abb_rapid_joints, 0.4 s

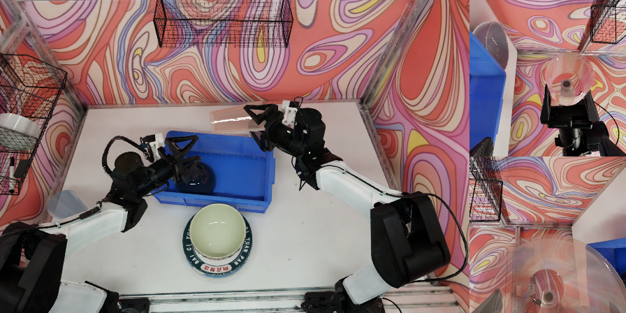R joints 19 92 57 25 -28 81, 436 -76 263, 68 72 -14, -5 -14 -99, 77. L joints -21 85 35 47 30 -88, 364 75 228, 64 -77 -4, 3 -3 100, 86. Camera -80 -19 848, 56 -2 -83, -3 -100 0
T_ROB_R: MoveAbsJ [19.2,92.3,57.4,25.5,-27.7,81.5], vmax, fine, tool0;
T_ROB_R: g_MoveTo 76.9;
T_ROB_L: MoveAbsJ [-21.0,84.7,35.2,46.5,29.7,-88.5], vmax, fine, tool0;
T_ROB_L: g_MoveTo 86.3;

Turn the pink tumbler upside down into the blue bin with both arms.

T_ROB_R: MoveAbsJ [19.2,91.6,56.2,28.4,-27.1,81.0], vmax, fine, tool0;
T_ROB_R: g_MoveTo 35.8;
T_ROB_L: MoveAbsJ [-23.4,88.7,35.6,59.0,25.5,-96.1], vmax, fine, tool0;
T_ROB_L: g_MoveTo 86.9;
